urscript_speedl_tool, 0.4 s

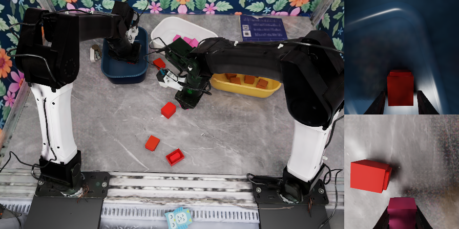R 47 649 397, -13 99 7, 49 0 87, 31. L -158 671 604, 8 94 32, 97 0 -25, 46. Camera 693, 0 88 48, 100 0 0

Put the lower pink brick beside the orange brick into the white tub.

speedl(in_tool([0.067, 0.116, -0.090, 0.02, 0.25, -0.07]), a=5) # right
rq_move(204) # right
speedl(in_tool([0.000, 0.000, 0.000, 0.00, 0.00, 0.00]), a=5) # left
rq_move(128) # left
